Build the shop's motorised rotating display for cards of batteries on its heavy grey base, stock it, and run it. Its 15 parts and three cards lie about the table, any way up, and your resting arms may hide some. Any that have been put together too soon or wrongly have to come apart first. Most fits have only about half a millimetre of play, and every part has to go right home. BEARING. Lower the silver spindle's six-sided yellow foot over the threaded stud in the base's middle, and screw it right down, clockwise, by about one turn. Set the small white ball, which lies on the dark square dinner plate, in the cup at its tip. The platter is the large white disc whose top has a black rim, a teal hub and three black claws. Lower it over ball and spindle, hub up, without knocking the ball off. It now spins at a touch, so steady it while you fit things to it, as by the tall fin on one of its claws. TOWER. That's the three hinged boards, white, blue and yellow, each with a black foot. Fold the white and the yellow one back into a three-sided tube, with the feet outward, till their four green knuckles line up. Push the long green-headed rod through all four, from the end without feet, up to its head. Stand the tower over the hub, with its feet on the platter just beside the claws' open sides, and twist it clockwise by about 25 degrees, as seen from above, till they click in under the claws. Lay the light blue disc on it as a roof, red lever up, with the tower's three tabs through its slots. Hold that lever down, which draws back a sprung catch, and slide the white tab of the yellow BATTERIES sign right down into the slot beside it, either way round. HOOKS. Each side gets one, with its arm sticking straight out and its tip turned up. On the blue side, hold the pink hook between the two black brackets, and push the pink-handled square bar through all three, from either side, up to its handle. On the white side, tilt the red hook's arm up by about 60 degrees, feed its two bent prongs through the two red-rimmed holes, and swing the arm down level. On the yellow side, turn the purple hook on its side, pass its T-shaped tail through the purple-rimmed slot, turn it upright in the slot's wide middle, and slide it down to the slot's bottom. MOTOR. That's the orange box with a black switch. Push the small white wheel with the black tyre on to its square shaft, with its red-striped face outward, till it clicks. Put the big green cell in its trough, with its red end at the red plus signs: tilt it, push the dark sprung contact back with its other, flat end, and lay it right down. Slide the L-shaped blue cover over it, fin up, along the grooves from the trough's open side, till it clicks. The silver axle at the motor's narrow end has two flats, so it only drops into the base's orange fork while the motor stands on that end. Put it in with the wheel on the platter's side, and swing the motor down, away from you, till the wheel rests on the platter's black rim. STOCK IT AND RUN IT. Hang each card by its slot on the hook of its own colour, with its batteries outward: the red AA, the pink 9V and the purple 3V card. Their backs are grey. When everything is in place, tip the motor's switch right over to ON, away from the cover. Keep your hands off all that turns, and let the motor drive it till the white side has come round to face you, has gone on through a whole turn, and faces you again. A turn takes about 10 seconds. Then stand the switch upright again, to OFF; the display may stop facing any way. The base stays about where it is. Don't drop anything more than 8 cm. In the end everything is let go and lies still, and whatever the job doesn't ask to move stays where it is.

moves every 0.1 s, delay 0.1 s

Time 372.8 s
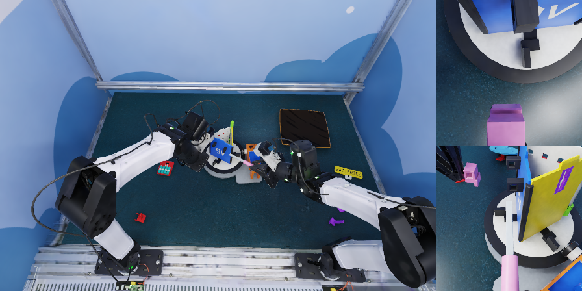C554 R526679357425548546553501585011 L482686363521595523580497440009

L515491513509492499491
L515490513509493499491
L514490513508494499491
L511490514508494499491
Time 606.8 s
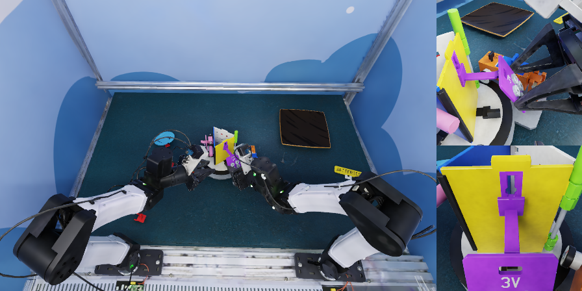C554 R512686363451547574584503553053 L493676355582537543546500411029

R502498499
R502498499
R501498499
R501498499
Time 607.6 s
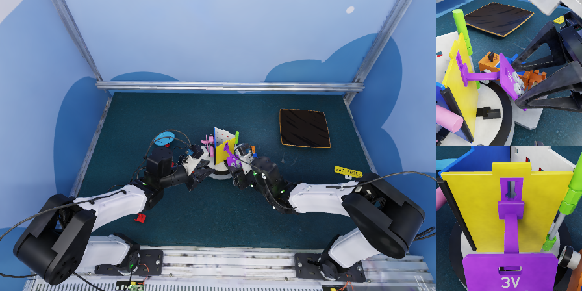C554 R513685363452547574585503553053 L493676355582537543546500411029

hold
hold
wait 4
R499501499
R499501500
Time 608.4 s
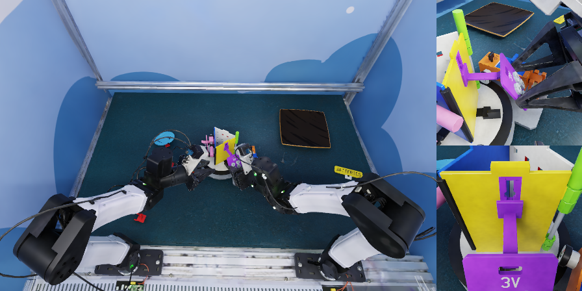C554 R513685363452547574585503553053 L493676355582537543546500411029

R499501501
R499502501
R498503501
R498504502
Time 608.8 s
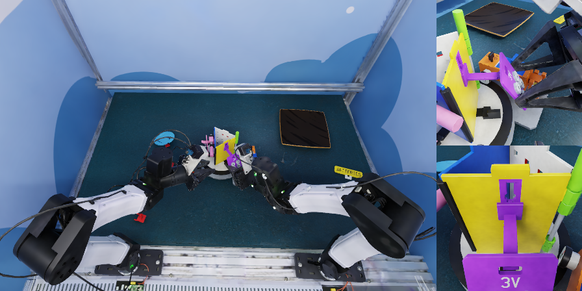C554 R513685363452546574585503553053 L493676355582537543546500411029

R498505502
R498505502
R498506502
R499507502
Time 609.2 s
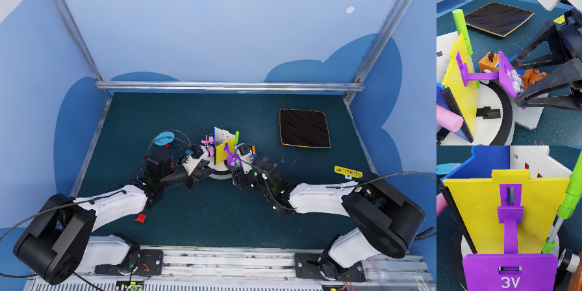C554 R513684363451546575585504553053 L493676355582537543546500411029

R499507502
R498507501
R498506501
R498504500
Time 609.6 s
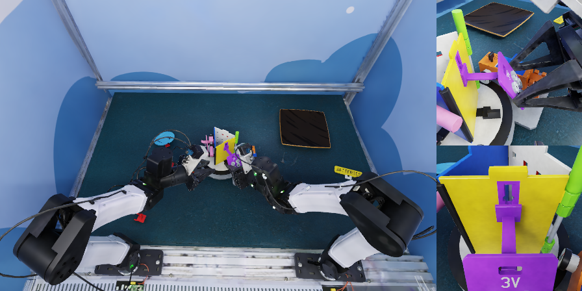C554 R513685364452546575585504553053 L493676355582537543546500411029

R499504500
R499505500
R499505500
R499505500
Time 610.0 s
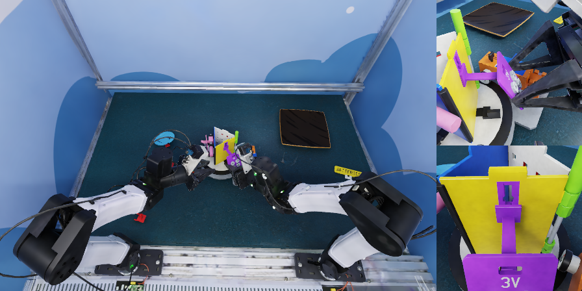C554 R513685364451545575585504553053 L493676355582537543546500411029

R500505499
R500505499
R500505499
R500505499
R500505499
R499505499
R499505499
R499505498
R499505496
R500505496
R501505496
R501505497
R501505497
R501505496
R501505496
R501505497
R501505497
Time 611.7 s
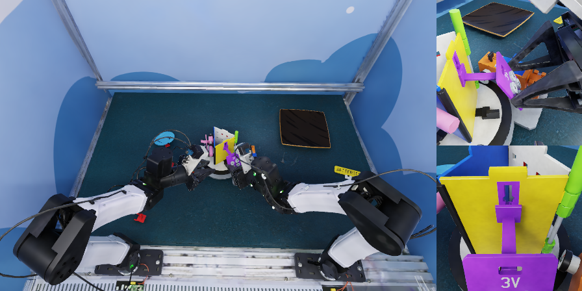C554 R512685364452545575585503553053 L493676355582537543546500411029

R501504497
R501504498
R501504498
R501504498
R501504498
R501504498
R501504498
R501504498
R501504498
R501504498
R501503498
R501503497
R502503496
R503502496
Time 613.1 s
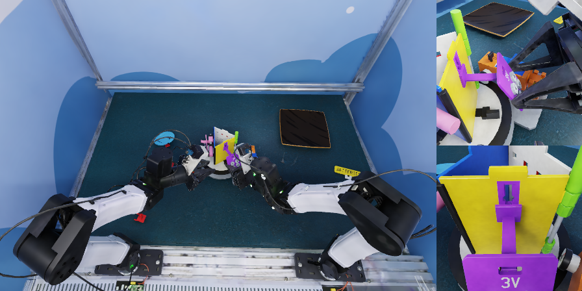C554 R512685364452545575585503552053 L493676355582537543546500411029

R503502496
R503501496
R501496497
R501496498
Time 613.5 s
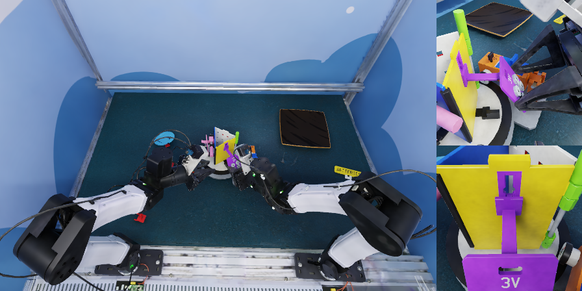C554 R513686363453548574585502552053 L493676355582537543546500411029

R501496498
R501496498
R501496498
R501496498
R501496498
R500497499
R498494501502499503490
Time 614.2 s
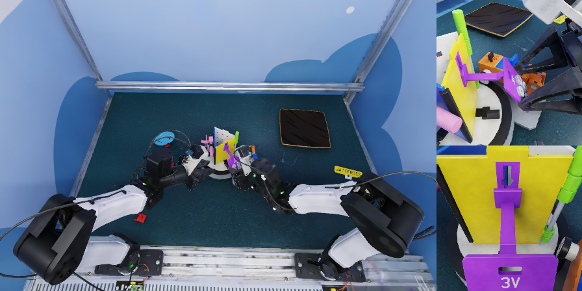C554 R514688362454550573585502552053 L493676355582537543546500411029

R496490503503499504490
R496490503503499504490
R497491503503500503490
R498493503503500502490
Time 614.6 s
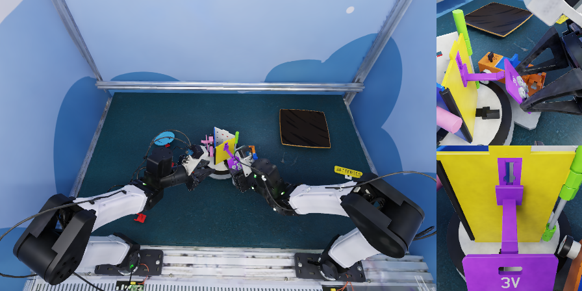C554 R514687362453549573585503553053 L493676355582537543546500411029

R499496502
R500498502
hold
hold
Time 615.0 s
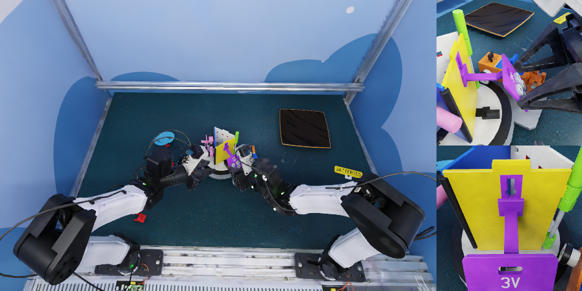C554 R513685363452546574585503553053 L493676355582537543546500411029

R501502500
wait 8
R501502501
R501502503499501500490
R501503503
R500503503
R499503504
R498504504
R498504504
R498502505
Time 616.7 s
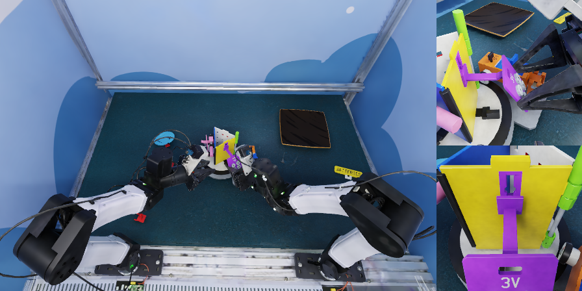C554 R513686363452547574585502553053 L493676355582537543546500411029

R497499505
R497498506
R497498505
R497498505
R496498505
R496498505
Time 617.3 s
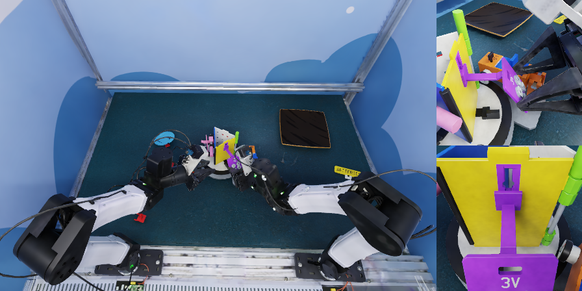C554 R513687363452548574585502553053 L493676355582537543546500411029

R497497505
R498498503
R498500502
R499500502
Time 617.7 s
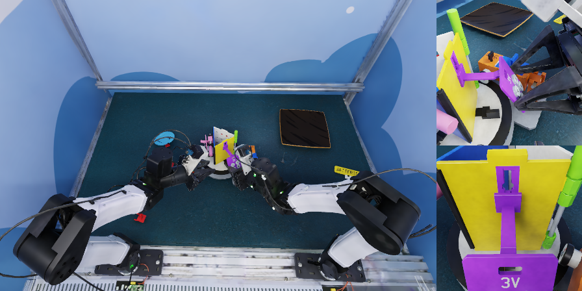C554 R513686363452546574585503553053 L493676355582537543546500411029

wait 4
R500500500
R500500498
R500499497
R500499496
R500498495
R500498495
R501498496
R502498496
R502498496
R501498496
